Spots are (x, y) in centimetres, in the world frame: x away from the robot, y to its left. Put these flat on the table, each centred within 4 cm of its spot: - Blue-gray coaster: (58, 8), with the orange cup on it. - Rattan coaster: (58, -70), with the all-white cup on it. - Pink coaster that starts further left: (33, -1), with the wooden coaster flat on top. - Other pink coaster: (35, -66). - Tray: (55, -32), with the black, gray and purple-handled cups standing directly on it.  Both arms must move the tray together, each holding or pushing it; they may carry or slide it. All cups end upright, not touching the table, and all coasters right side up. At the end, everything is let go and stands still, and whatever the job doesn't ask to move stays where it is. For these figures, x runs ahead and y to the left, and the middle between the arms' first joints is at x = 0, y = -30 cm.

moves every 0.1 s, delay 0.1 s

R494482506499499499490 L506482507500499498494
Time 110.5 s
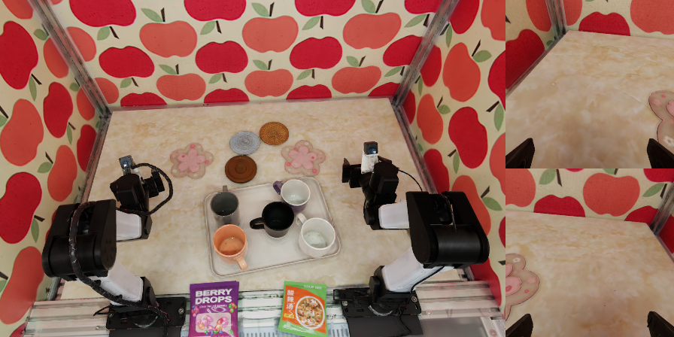C557 R580701389502532595599489502093 L407706381471538588595501531093

R487464512498497498490 L512464514501498497494
R479464515491495497495 L522464517494497494500
R475474514485495497500 L526474515488495491500
R480501504479497496500 L521499504481494491500
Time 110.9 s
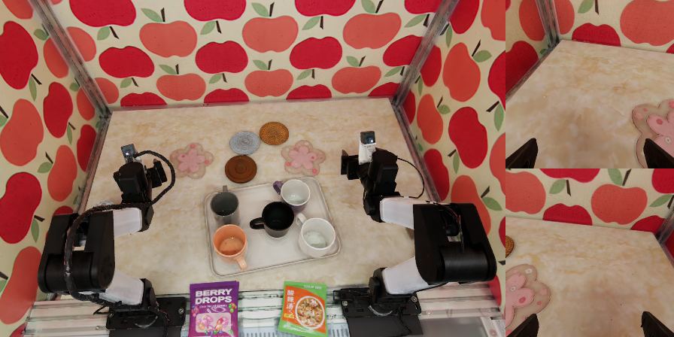C557 R574689394497534594599488508083 L414694388474539588596497529087

R486520496476498496500 L514517494477493493500
R491521493477499496500 L509520491478493494500
R492514496481499496500 L508514494481494495500
R490508499483498496500 L509511497483494495500
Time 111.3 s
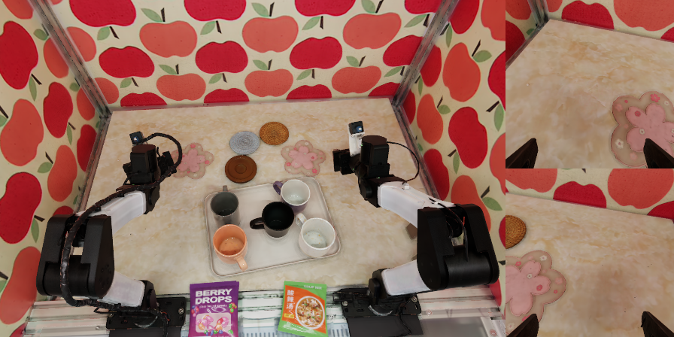C557 R569694393495554584598488513083 L420697388476557578594496533087

R490508499484498496500 L510510497484495495500
R490507499484498496500 L510509497484495496500
R491507499485497496500 L510508497485495496500
R491506499485497497500 L510507497485495496500
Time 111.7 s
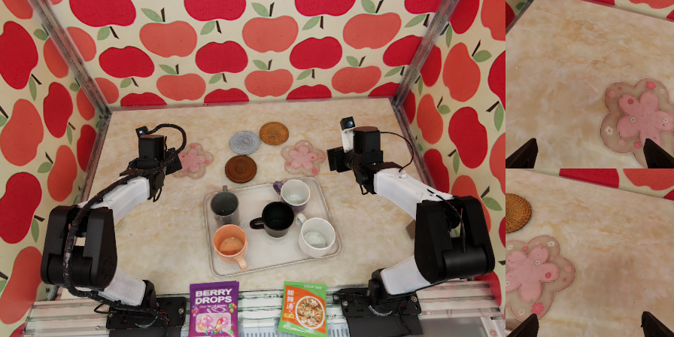C557 R565697393494567574597488519083 L425699389478570568593495536087

R491506498485497497500 L510507497485495496500
R489505498485497497500 L510507496485496495500
R488505498485497497500 L512506496485496495500
R489505497484497497500 L513507495484497495500
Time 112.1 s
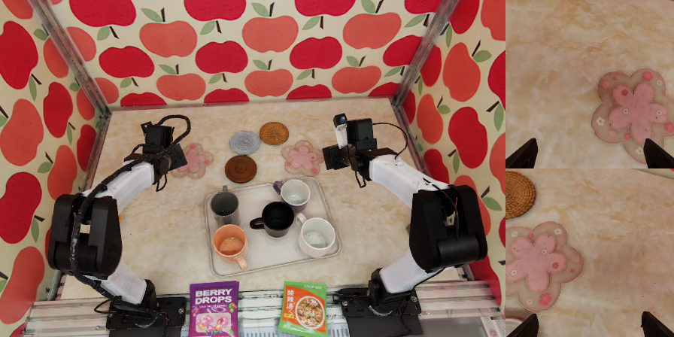C557 R562698393494576565597488523083 L427700390479578559592496539087

R490505497484497497500 L514507496484497495500
R490505496484497497500 L514507495484497495500
R490506495484496497500 L514507494484497495500
R489506494484496497500 L514507493484497495500
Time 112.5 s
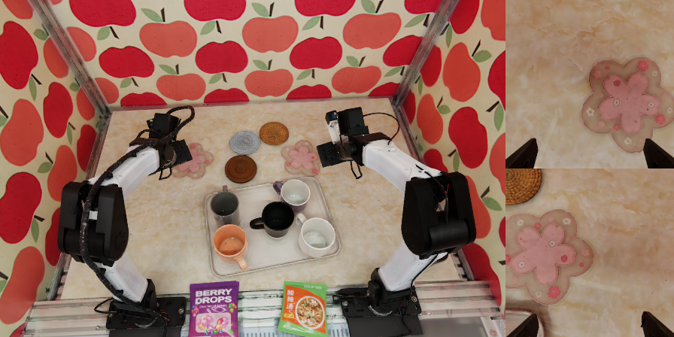C557 R558700394495586552596489527083 L433701391483587546591496541087

R489506493484496497500 L514507493484497494500
R488506493484496497500 L514507492484497494500
R488506493484496497500 L514507492483497495500
R489507492483496497500 L515508492483497495500
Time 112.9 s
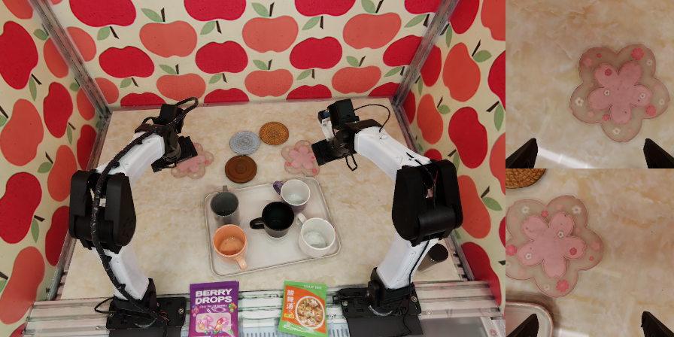C557 R555702394496591541595490531083 L436702391487592536590496543087

R489508491483496498500 L516509491483497495500
R489508490483496498500 L516510489482497495500
R488508489482496498500 L516509489482497495500
R486512489480495498500 L519512490480497494500
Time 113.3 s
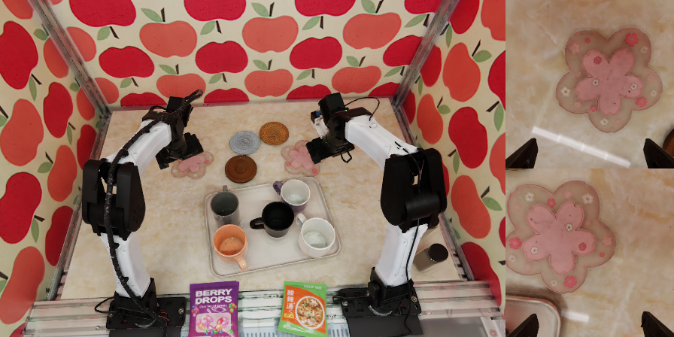C557 R553704393498596528593492535083 L442704393492597524590496544087

R485514489479495498500 L520515489479497494500
R486516487478495498500 L520516488479497495500
R491511485483496498500 L513513485483497497500
R495509485486496499500 L507512484486497498500
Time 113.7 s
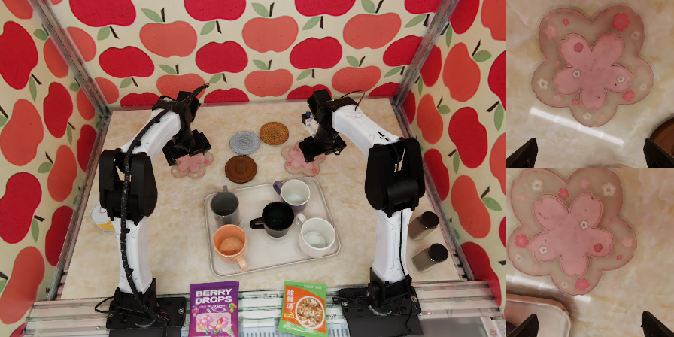C557 R548709394499599512592496539083 L448708394498599510589497546087

R497507486489497499500 L503511485489497499500
R497508490491497500500 L502511490491498499500
R497510492492497500500 L501512492492498499500
R497510492492497500500 L501512493493498499500
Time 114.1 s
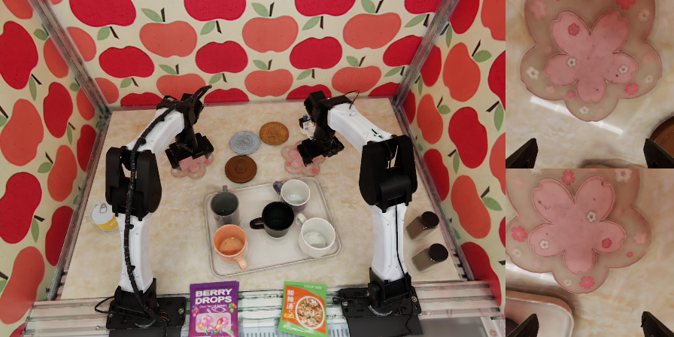C557 R548712392501600506592497540083 L449711392500600504588498547087

R496508494493497500500 L501511494493498499500
R496508494493497500500 L501511494493498500500
R496506494494497500500 L500509495494498500500
R497503494495497500500 L500506494495498500500
